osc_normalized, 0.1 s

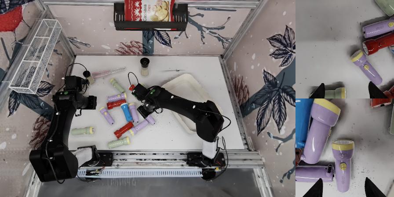R 252 18 90, 13 10 -99, 66 -75 1, 61. L 266 330 152, 33 -1 -94, 0 -100 1, 61. Camera -90 32 911, 46 -2 -89, 0 -100 2

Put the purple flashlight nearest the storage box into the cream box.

[0.009, 0.017, -0.024, 0.011, -0.008, -0.006, -0.31, 0.000, 0.000, 0.000, 0.000, 0.000, 0.000, -0.32]
